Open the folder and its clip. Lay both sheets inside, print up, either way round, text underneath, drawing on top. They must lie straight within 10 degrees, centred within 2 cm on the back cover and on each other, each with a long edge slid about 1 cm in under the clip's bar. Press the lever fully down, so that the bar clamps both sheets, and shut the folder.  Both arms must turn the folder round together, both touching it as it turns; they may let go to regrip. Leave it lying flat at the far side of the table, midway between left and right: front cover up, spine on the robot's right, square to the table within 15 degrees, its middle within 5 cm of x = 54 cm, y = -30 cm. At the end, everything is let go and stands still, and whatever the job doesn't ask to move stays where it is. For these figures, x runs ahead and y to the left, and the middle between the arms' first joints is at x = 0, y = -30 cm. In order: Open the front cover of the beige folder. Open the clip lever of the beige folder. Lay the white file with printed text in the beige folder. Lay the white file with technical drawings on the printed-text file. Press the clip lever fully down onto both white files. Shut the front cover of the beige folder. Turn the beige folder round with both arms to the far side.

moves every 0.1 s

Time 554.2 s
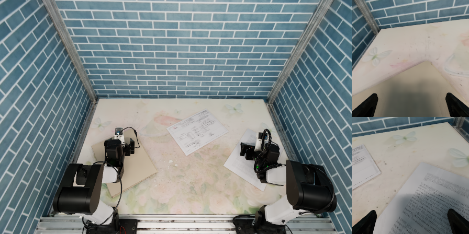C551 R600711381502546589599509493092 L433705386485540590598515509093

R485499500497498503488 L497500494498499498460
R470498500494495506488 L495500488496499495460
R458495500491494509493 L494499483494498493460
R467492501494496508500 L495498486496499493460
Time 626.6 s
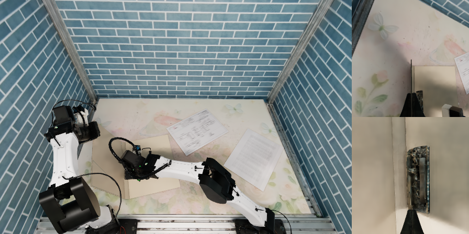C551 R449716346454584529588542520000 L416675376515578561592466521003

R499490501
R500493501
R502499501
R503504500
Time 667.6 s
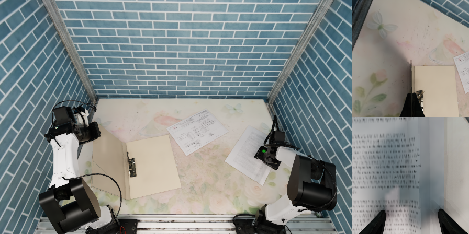C551 R619722365524592532578501438057 L416675375516578560591465521003

R479540456479498511460 L497499501
R478541454478499511460 L497499501
R478541453478499511462 L497499501
R477542452477498512484 L497499501
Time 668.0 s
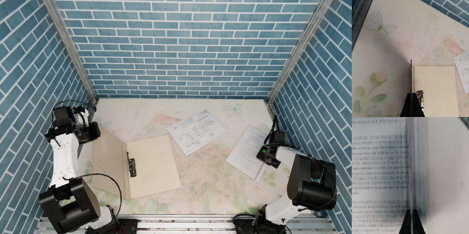C551 R620722366525591533578501438002 L416675375516578560591465521003

R475544449475498513500 L497499501
R475542452476498513500 L497499501
R476542451477498512500 L497500501
R477541451477498512499 L497499501
R477542451477498512499 L497499501
R477541452477498512499 L497499501
R476541452477498512499 L497499501
R476541452477498512499 L497499501
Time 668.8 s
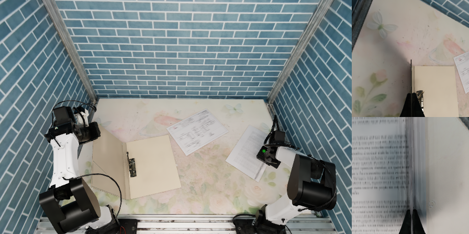C551 R620722366525591533578501438002 L416675375516578560591465521003

R477542451476498512499 L497499501
R477542451476499512499 L497499501
R477541451476499512499 L497499501
R477541451477498512499 L497499501
R482532459479498511499 L497499501
R486523468482498510499 L497499501
R488515476484498509499 L497499501
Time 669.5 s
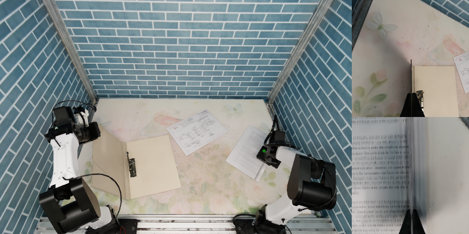C551 R620722365525592532578501438002 L416675375516578560591465521003

R492506483487498507499 L497499501
R495498489490498506499 L497499501
R497491496493498504499 L497499501
R497483498495498504499 L497499501
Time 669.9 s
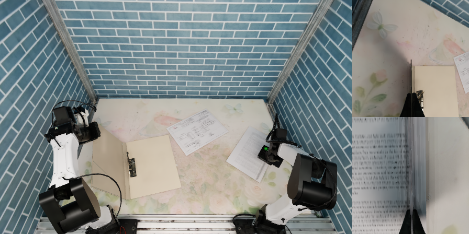C551 R620720364522594526578499438002 L416675375516578560591465521003

R497477500496498503499 L497499501
R498467502498499502499 L497499501
R498460503 L497499501
R498454501 L497499501
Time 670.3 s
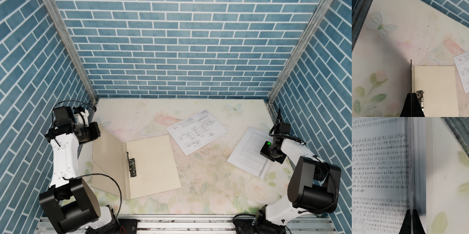C551 R620711364521595525579498438002 L416675375516578560591465521003

R497453499 L497499501
R496467497 L497499501
R496483496498499502499 L497499501
R496496495497499502499 L497499501
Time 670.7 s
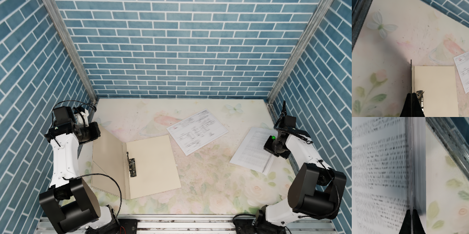C551 R620701364521595525579498438002 L416675375516578560591465521003

R497498498 L497499501
R498497501 L497499501
R498497503 L497499501
R499496504 L497499501
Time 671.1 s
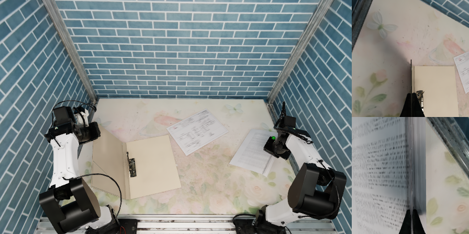C551 R619701363521595523579498438002 L416675375516578560591465521003

R499497504 L497499501
R499499503 L497499501
L497499501
L497499501
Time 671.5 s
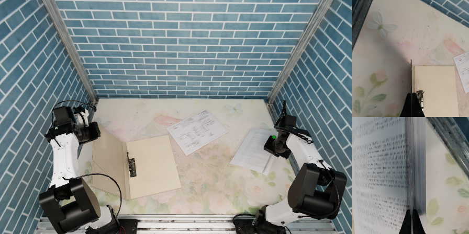C551 R619700364520595524579499439002 L416675375516578560591465521003

L497499501
L497499501
L497499501
R485500501500497500499 L497499501
R470499501500493500499 L497499501
R458499500500491500499 L497499501
R468499497500494500499 L497499501
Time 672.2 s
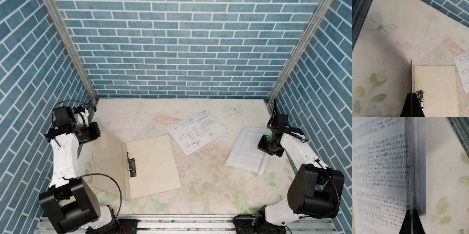C551 R610700366517595526585499447002 L416675375516578560591465521003

R470498493500495500499 L497500501
R468499491499495500499 L497499501
R459500491499493499499 L497499501
R469501491499496499499 L497499501
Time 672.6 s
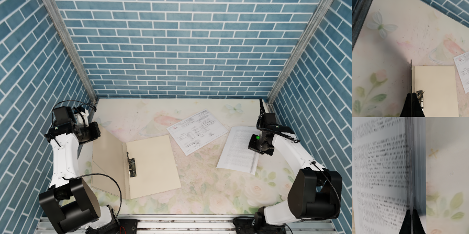C551 R598699367513595528590501456002 L416675375516578560591465521003

R472501491499497499499 L497499501
R471501491499497498499 L497499501
R464500492499494498499 L497499501
R472500493500496498499 L497499501
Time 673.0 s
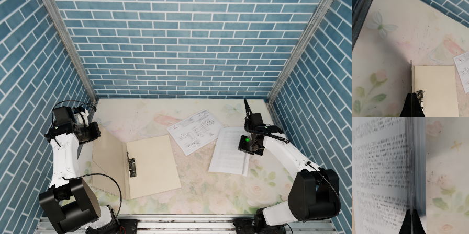C551 R586699366510595528593501464002 L416675375516578560591465521003

R475499494500497498499 L497499501
R472498496501497498499 L497499501
R462497497500494498499 L497499501
R473497499501496498499 L497500501
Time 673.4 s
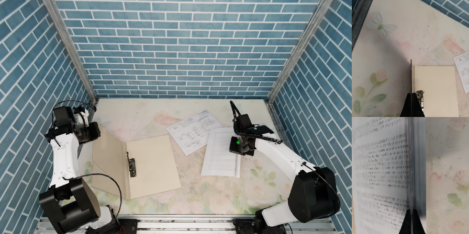C551 R574698365507595530596501473002 L416675375516578560591465521003

R474499500500497498499 L497500501
R472501499500496497499 L497500501
R462500500500494497499 L497499501
R473500499500496498499 L497499501
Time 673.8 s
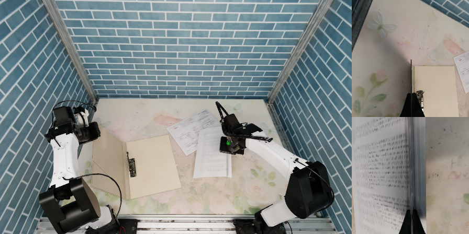C551 R563697365504595530598501482002 L416675375516578560591465521003

R475500499500497498499 L497499501
R473500499500496497499 L497499501
R463499500500493497499 L497499501
R471501499500495497499 L497500501
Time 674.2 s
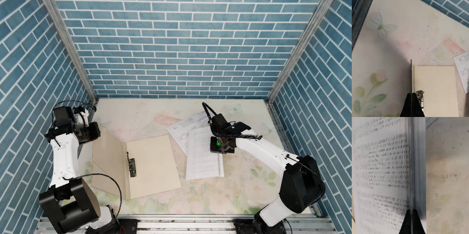C551 R551697366502595531600501490002 L416675375516578560591465521003

R474501499500496497499 L497499501
R473501499500496497499 L497499501
R463500500501493498499 L497499501
R473501499501495498499 L497499501
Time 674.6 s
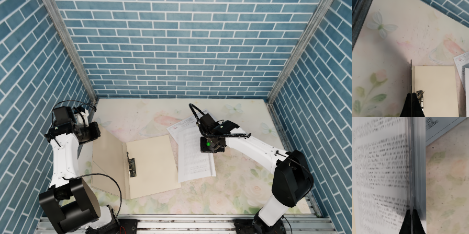C551 R540696366499595531600501499002 L416675375516578560591465521003

R474501499500495497499 L497499501
R471500500500495497499 L497499501
R461500500501493497499 L497500501
R473502498500495497499 L497500501
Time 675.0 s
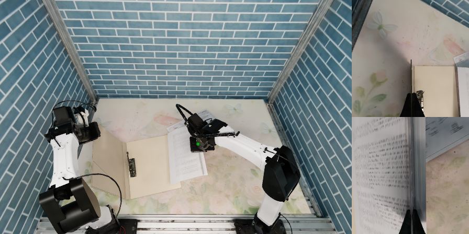C551 R528696367496595531600502508002 L416675375516578560591465521003

R475503498500495497499 L497499501
R473502499500495497499 L497499501
R464501499501493497499 L497499501
R458505496500492497499 L497500501
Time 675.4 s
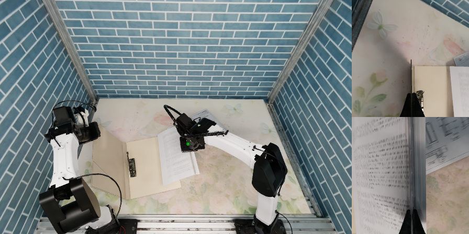C551 R516695367493595531599502516002 L416675375516578560591465521003

R460508494500493497499 L497499501
R470508496500496496499 L497499501
R474513494500498496499 L497499501
R475517493500499496499 L497499501
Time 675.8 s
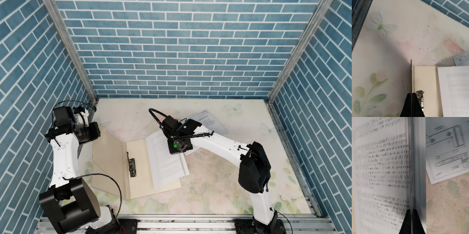C551 R504697366491595530597502523002 L416675375516578560591465521003

R480524494500501497499 L497500501
R485529495501502497499 L497499501
R494532498501503498499 L497499501
R499534501502503499499 L497499501
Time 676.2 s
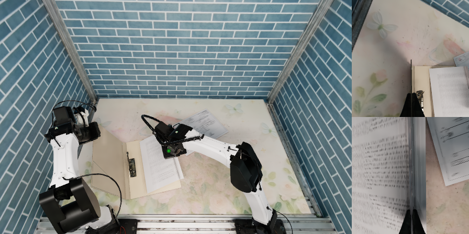C551 R499704364492596528597501524002 L416675375516578560591465521003

R503537502502502498499 L497499501
R503537503502502498499 L497499501
R500532504503502499499 L497500501
R498529504503502499499 L497499501
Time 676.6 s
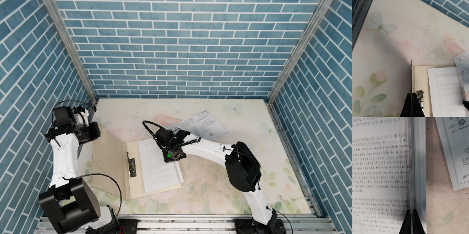C551 R499713364493596528597500524002 L416675375516578560591465521003

R495523502503502499499 L497499501
R492519500503502499499 L497499501
R489516497502502498499 L497500501
R486512496502502498499 L497499501
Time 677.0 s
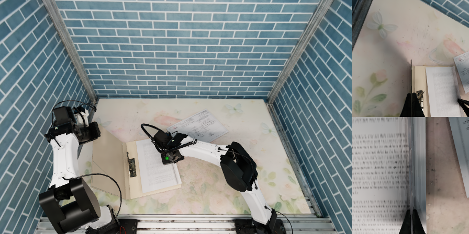C551 R496717364493596529597500524002 L416675375516578560591465521003

R485508497502502499499 L497499501
R488506496 L497500501
R492505496501502497499 L497499501
R496505497501502497499 L497499501
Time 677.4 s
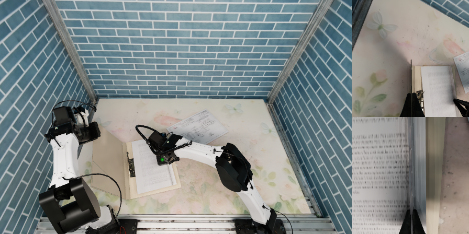C551 R491718363491595529597502524002 L416675375516578560592465521003

R498506497501502497499 L497499501
R497506497501502497499 L497499501
R495505497501502497499 L497499501
R494505497501502497499 L497500501
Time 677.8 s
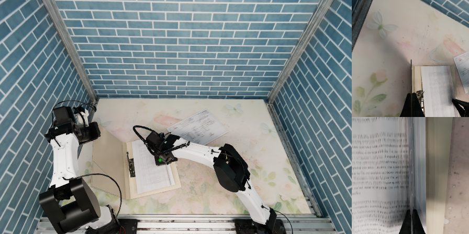C551 R488718363491595529597501524002 L416675375516578560592465521003

R497505497501502497499 L497499501
R501506497501502497499 L497499501
R503506498501502497499 L497499501
R504506498501502497499 L497499501
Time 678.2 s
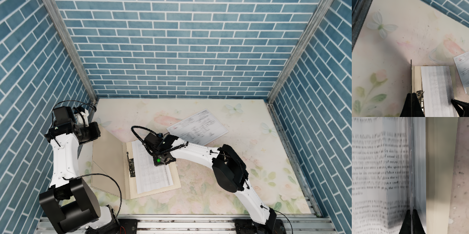C551 R487718362491595529597502524002 L416675375516578560592465521003

R504506498501502497499 L497499501
R503506498501502497499 L497499501
R503506499501502497499 L497500501
R503505499 L497499501
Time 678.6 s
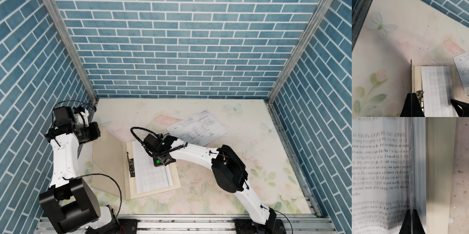C551 R487718362493595531597500523002 L416675375516578560592465521003

R503504499 L497499501
R502503500 L497500501
R502503499 L497500501
R501502499 L497499501
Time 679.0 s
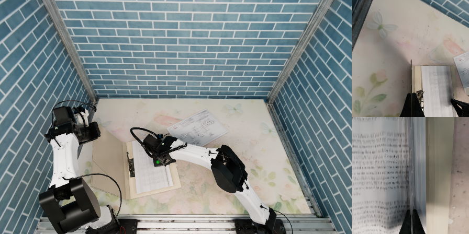C551 R488719362494595531598499522002 L416675375516578560592465521003

R501502499 L497499501
R500502499 L497499501
L497499501
L497499501
L497499501
R505501500 L497499501
R510501501 L497499501
R514500501 L497499501
R515498499 L497499501
R516493499 L497499501
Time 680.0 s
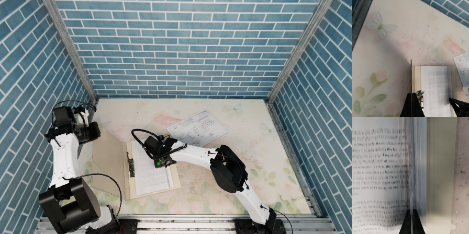C551 R489721362494595532598499522002 L416675375516578560592465521003

R517490500 L497499501
R517490500 L497499501
R517489500 L497499501
R514489499 L497500501
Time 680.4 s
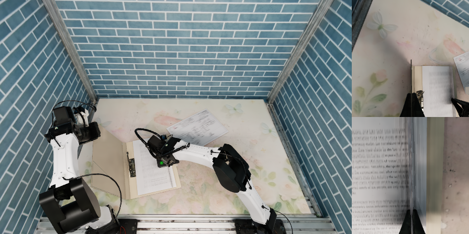C551 R492721363495595531598498521002 L416675375516578560592465521003

R511489499 L497499501
R507489499 L497499501
R507489499 L497500501
R506489499 L498499501
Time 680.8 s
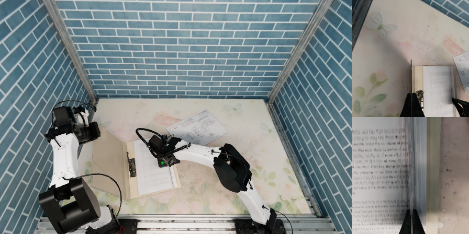C551 R493721363495595531598498521002 L416675375516578560592465521003

R506489499 L497499501
R505490499 L497500501
R502490499 L497500501
R499492500 L498500501
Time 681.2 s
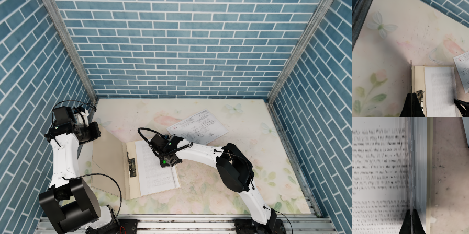C551 R495720362496596529597498522002 L416675375516578560592465521003

R497493502 L497499501
R496494503 L497499501
R496495503 L497500501
R496496503 L497499501
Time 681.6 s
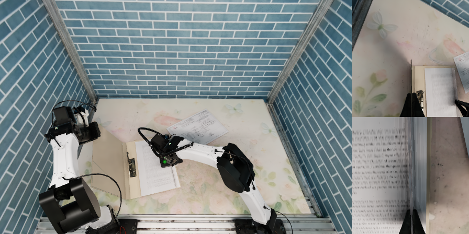C551 R496720361496596529597498523002 L416675375516578560592465521003

R497497503 L497499501
R497497503 L497499501
R497498503 L497499501
R497498503 L497499501
R498498503 L497499501
R498499502 L498499501
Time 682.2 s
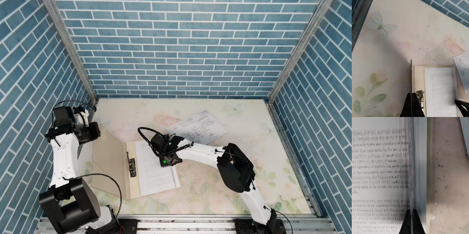C551 R495719362495595529597498523002 L416675375516578560592465521003

R499499502 L498499501
R499499502 L497499501
L497499501
L497500501
R497499500 L498500501
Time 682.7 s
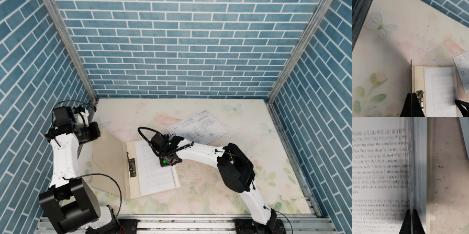C551 R495719362494595530597499522002 L416675375516578560592465521003

R495499500 L497500501
R493500499 L497500501
R494504498 L497499501
R495508496 L497499501
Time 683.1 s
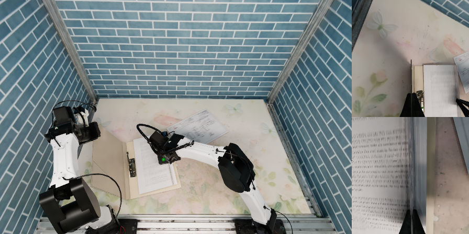C551 R492715364491594533597502522002 L416675375516578560592465521003

R497513493497500496499 L497499501
R496517491497500495499 L497499501
R497521490496500495499 L497500501
R497524490496501494499 L497499501
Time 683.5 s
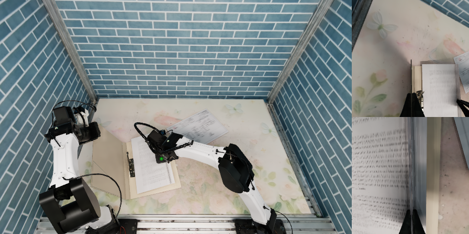C551 R489713364489594534597503523002 L416675375516578560592465521003

R498524491496501494499 L497499501
R499523492496501494499 L497499501
R502522492496501494499 L497500501
R504522492496501494499 L498500501
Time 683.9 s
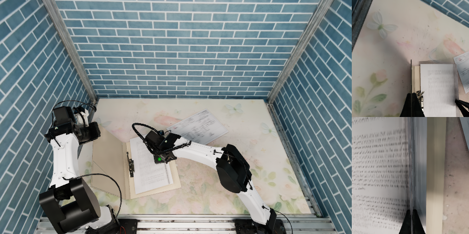C551 R488713364490594533597503523002 L416675375516578560592465521003

R505523492496501494499 L497500501
R505523492496500494499 L497500501
R504523493496500495499 L497499501
R504520493497500495499 L497499501
